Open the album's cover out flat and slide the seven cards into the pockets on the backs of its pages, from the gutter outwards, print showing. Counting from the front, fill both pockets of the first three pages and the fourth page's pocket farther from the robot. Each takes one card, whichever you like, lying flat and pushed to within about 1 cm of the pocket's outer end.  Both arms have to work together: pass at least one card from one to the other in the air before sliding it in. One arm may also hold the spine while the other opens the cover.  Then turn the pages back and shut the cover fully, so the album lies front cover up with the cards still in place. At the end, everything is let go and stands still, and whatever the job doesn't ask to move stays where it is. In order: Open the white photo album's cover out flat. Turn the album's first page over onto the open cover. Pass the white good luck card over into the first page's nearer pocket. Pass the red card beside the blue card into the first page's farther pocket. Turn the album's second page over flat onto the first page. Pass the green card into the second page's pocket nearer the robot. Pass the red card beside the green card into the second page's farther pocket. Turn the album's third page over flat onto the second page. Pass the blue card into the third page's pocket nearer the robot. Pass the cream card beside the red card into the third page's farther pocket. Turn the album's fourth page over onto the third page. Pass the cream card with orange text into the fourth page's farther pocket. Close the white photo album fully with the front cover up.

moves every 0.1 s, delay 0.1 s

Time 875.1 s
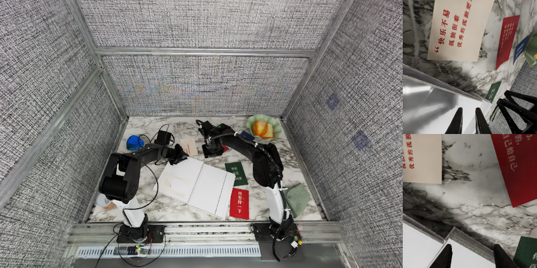C550 R510696375491599514598506521040 L478698374566571524562431538012

R487485468501516505488 L481462493513516506500
R486485466500518505488 L480465491512517507500
R489486471501515504493 L482466495512515505500
R487486468500516505488 L481470498512515507488
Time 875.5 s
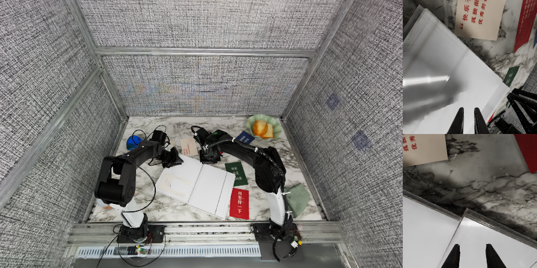C550 R506696365491599513599508508029 L472696366562577513571437532012

R488487465500518505488 L481475498512516509488
R490488471500516504493 L484476504513514508500
R487488468500516504491 L486488508514509504500
R487490467500518505491 L488500512515505501500
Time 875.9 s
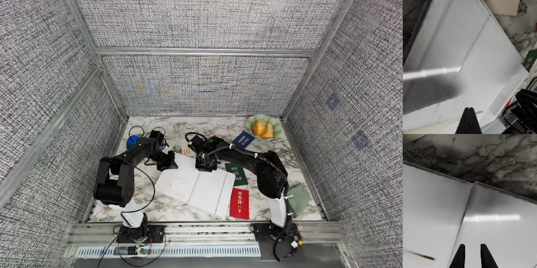C550 R502696355490599511599510494015 L467696359556583501581445523000

R488495467499518504487 L492511517515502499500
R487497470500517504492 L496516523516501498500
R491495484501512504500 L499505531518500497500
R493501493502508503500 L499505534517500497500
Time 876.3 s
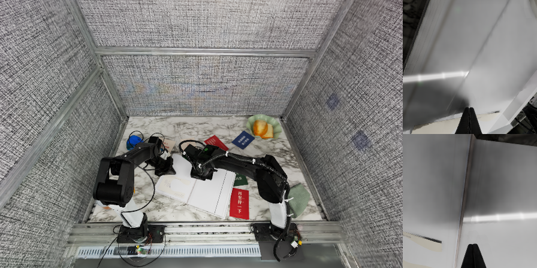C550 R496698344490599509597512478000 L464705354555584499582447520000

R494506500503505503500 L498504534516499497500
R496506501503503502500 L499500533515499497500
R499510500 L499500532515499497500
R501512499 L499503532514500498500
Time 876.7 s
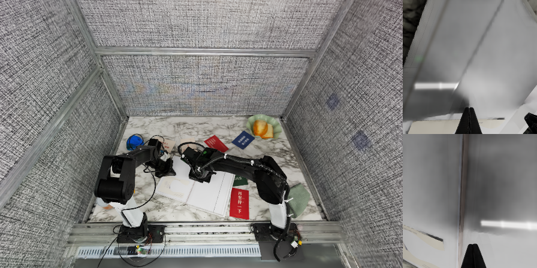C550 R495699344488599511595514474000 L463707355556583500581445519000

R503514498 L497507531514500499500
R503511498 L498507530513500500500
R502509498501499499500 L496507530514500502500
R503508498 L495508529513500504500
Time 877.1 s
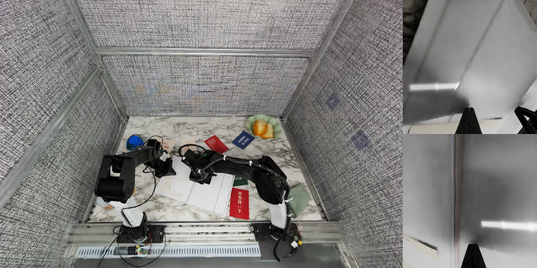C550 R496703344488599511595514473000 L464707356560580501579441520000

R504510497500499498500 L494509528513500505500
R506510496500499497500 L494509527512499505500
R506509496500499497500 L493511526512499505500
R507511495499499496500 L493512526511499506500
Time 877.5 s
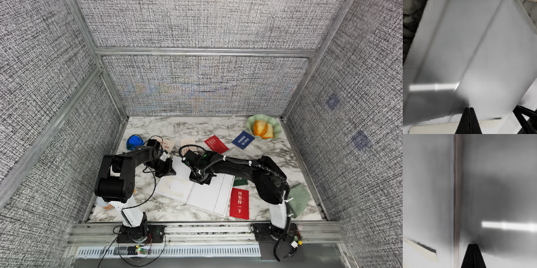C550 R495704344487599511595515473000 L464707356560580501578441520000

R508511495499499496500 L493512526511499506500
R508511494499499495500 L493512526511499506500
R508511495499499495500 L493512526511499506500
R508511495499499496500 L493512526511499506500
R508511495499499496500 L493512526511499506500
R508511494499499495500 L493512526511499506500
R508510494499499495500 L493512526511499506500
R508510495499499495500 L493512526511499506500
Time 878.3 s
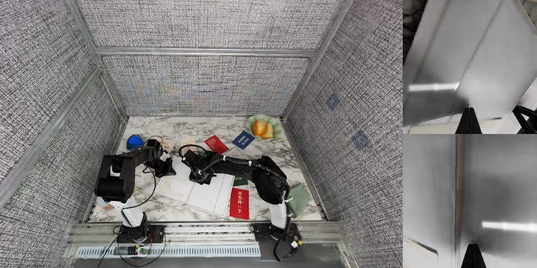C550 R495704344487599511595515473000 L464707356560580501578441520000

R508510495499499496500 L493512526511499506500
R507510495498499496500 L493512526511499506500
R507510495498499497500 L493512526511499506500
R507510495498500496500 L493512526511499506500
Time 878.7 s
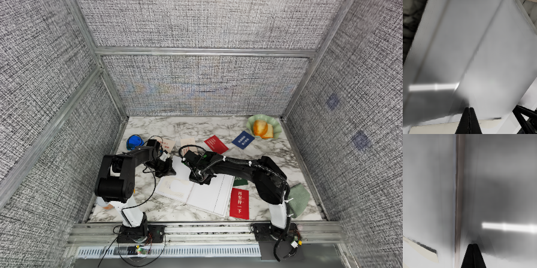C550 R495704344487598512595516474000 L464707356560580501578441520000

R507510495498500496500 L493512526511499506500
R507509495498500496500 L493512526511499506500
R507509496498499496500 L493512526511499506500
R507510495498499496500 L493512526511499506500
R507510495498499496500 L493512526511499506500
R507510495498500496500 L493512526511499506500
R507510495498500496500 L493512526511499506500
R500500500500500500500 L500500500500500500500
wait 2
L499501502
R501503499 L497506501500500502500
R502505499 L495511499499500504500
R502505499 L496510499499500504500
R502505499 L496510499499500503500
R500505497499498499500 L493510496499498503500
R499505495499496499500 L490510492499496503500
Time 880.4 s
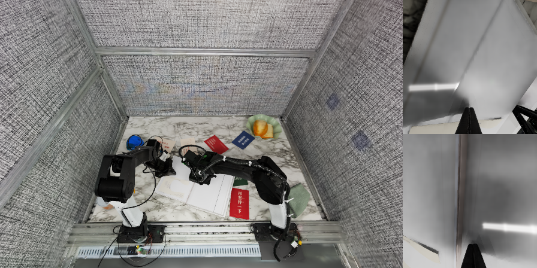C550 R495704344487598513595516474000 L464707356560580501578441520000

R495505493499493499500 L486509486499493504500
R492505491499490498500 L482509481498491505500
R489505489499488498500 L478509478497488506500
R486504488498486499500 L476509478497487506500
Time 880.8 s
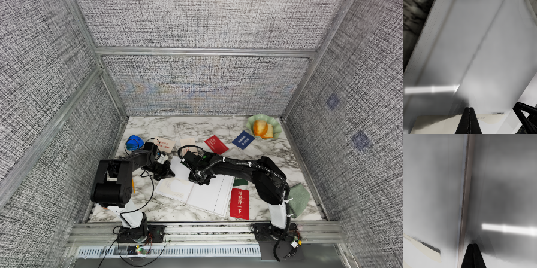C550 R493704343486598514596517479000 L462707351562578506575438523000

R486504487498485499500 L475509478497486506500
R486503486497485499500 L475508479497485506500
R486503485497485499500 L476508480497486506500
R485503484497485500500 L479507483497487506500
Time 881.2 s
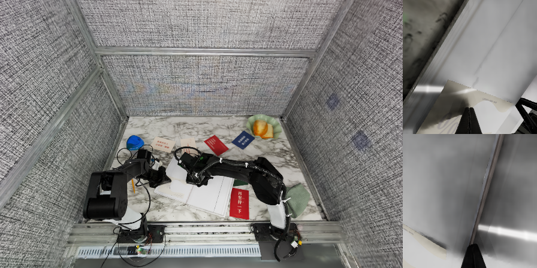C550 R491704342487598513598515488000 L458708345562578512572438532000

R484503484496486501500 L481507487498490507500
R482503484496487502500 L483506490498491507500
R481503484495488503500 L484506491498492506500
R480503483495489503500 L485506491498492506500
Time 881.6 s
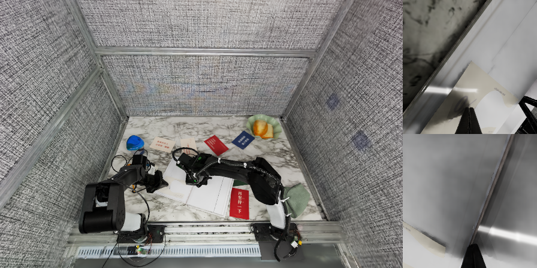C550 R491704342489599513599512495000 L455708340560578516569439538000

R480503483495489504500 L486506492498493506500
R479503483495489504500 L486506492498493506500
R478503483495489505500 L486506492498493506500
R478503484495490505500 L487505493498494505500
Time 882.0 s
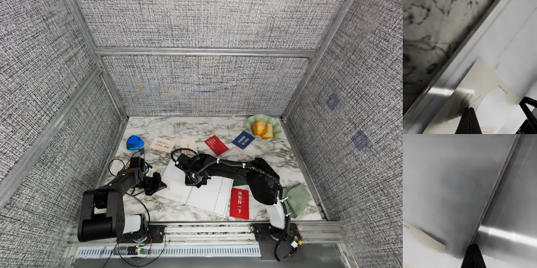C550 R490704341490599512599510500000 L453708338559578519567439541000

R479503485495491506500 L488505495497495505500
R479503486495493506500 L490505497497496505500
R480503486495493506500 L490505498498497506500
R480503486495494506500 L491505498498497506500
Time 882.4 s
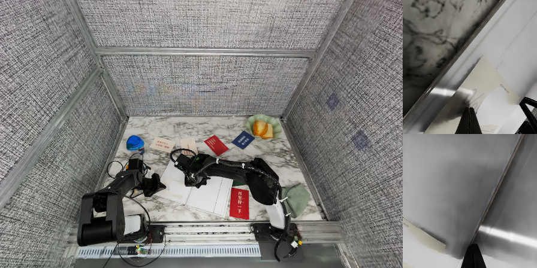C550 R490704340490599512600509502000 L452708337559578520566439543000

R480503486495494506500 L491505498498497506500
R480503486495494506500 L491505498498497506500
R480503486495494506500 L490505498498497506500
R480503486495494506500 L490505498498497506500
R480503486495494506500 L490505498498497506500
R480503486495494506500 L491505498498497506500
R480503486495494506500 L491505498498497506500
R480503486495494506500 L490505498498497506500
R480503486495494506500 L490505498498497506500
R480503486495494506500 L490505498498497506500
R480503486495494506500 L491505498498497506500
R500500500500500500500 L500500500500500500500
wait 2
R499500498
R499485498 L498483500
R499470498 L498466500
R497461499 L498452502
R495454501 L497440512506499501500
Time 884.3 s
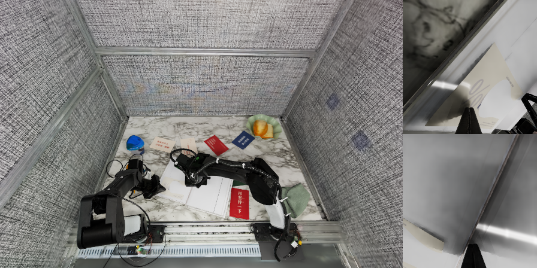C550 R490702340492599511600508502000 L452706333559579515566442548000

R507465497500492502514 L498448516508499501500
R521478493500484500509 L498459515508499501500
R531485490500477499515 L507473527509506505500
R532481491500473501507 L515478542511512509500
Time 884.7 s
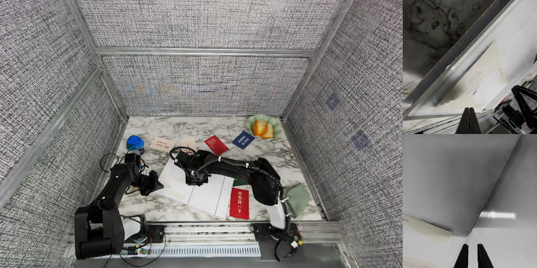C550 R494699338495599509599504510011 L452695332558581511567445549000

R528477495501472504515 L520481556514516513500
R526478497501472505510 L520484563516515514500
R525481496501471505514 L520484566518514514500
R523483496501470505510 L521484568518515514500
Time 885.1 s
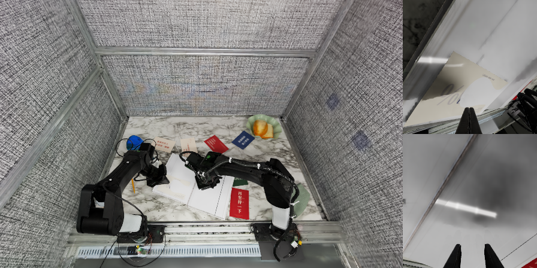C550 R506699334499600504594500534028 L459695339549587498582455534000

R524484496501470505515 L522484568518515513500
R524484496501470505510 L523484567517517513500
R524485496501470505514 L524484563516518513500
R524485496502470505510 L525484562515518513500
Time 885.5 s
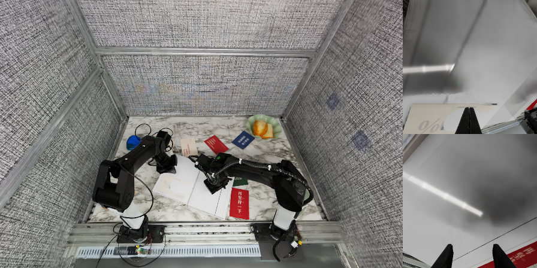C550 R517699332500600501582499558046 L466695354533594494593468515000

R524486495501470505514 L525484560515519512500
R525487495501470505510 L525485558514519512500
R525488496501470504514 L524485556513519512500
R526489495501470504510 L525485555512519512500
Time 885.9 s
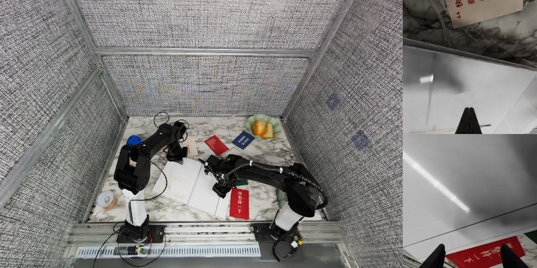C550 R528700329502600500563499577063 L474696367518598492598482494000

R526489494501470504514 L525485554512520512500
R527489494501470503510 L524486553511520513500
R516488497501477504506 L516486539510514508500
R506488500501485504500 L507486525508508504500
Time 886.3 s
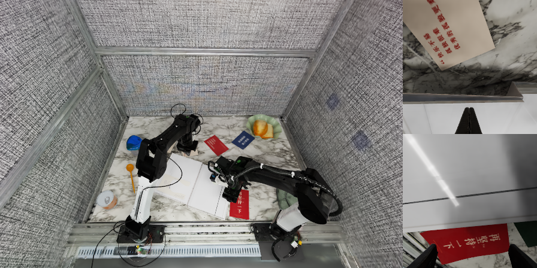C550 R538700326503600499539500592079 L483696382500600495596498471000

R499498501501491504500 L500497514507503500500
R498506501501495504500 L503504517509501498500
R497508502502497505500 L506508520510500496500
R494508505502499505500 L508506524512500494500
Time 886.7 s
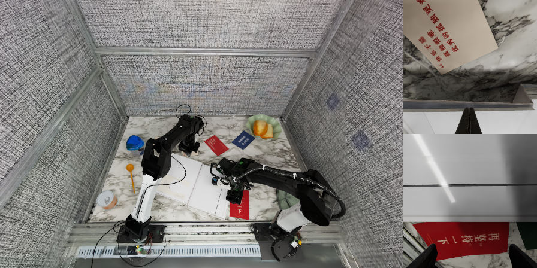C550 R540703325504600498533501594079 L481700379495599490595502468000

R492507507503499506500 L510503527513499493500
R491506507502499505500 L512503527513499492500
R492505506502499505500 L513500527513499492500
R492502506502499505500 L514497526512499492500
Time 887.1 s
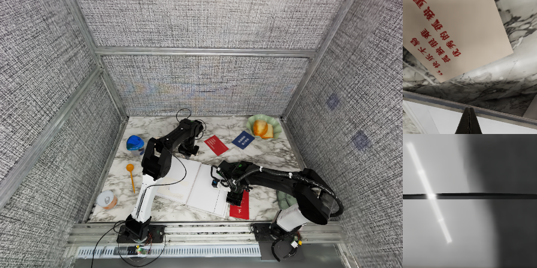C550 R540707325504600498532501595079 L479705379492599490594505467000

R493501505502499505500 L514498526512499491500
R492500505502499505500 L513500525511499492500
R492500506502499505500 L513503525511499492500
R491501506502499506500 L514506525511499492500
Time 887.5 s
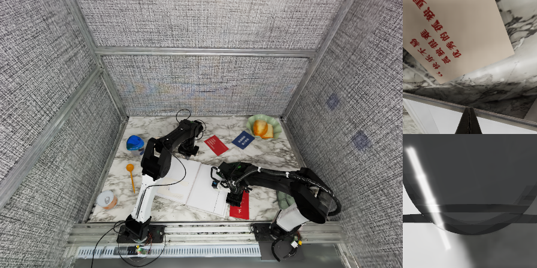C550 R541710325505600498532500595079 L479706379492599491594505467000

R491499506502500506500 L514506525510499492500
R490498506502499506500 L513506525510499492500
R490497506502499506500 L513506525510499493500
R490497506502499506500 L514506525510499493500
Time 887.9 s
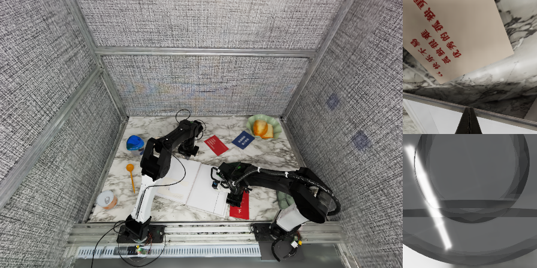C550 R541711325505600498532500595079 L479706379493599492594504467000

R491497506502499506500 L514506525509499493500
R491497506502499506500 L513506525509499493500
R490497506502499506500 L513506525509499493500
R490497506502499506500 L513506525509499493500
R490497506502499506500 L513506525509499493500
R491497506502499506500 L513506525509499493500
R490497506502499506500 L514506525509499493500
R490497506502499506500 L514506525509499493500
R491497506502499506500 L514506525509499493500
R491497506502499506500 L513506525509499493500
R500500500500500500500 L500500500500500500500
hold
L501500502
L501501502
R499500502 L501491502
L501481502
L501474502
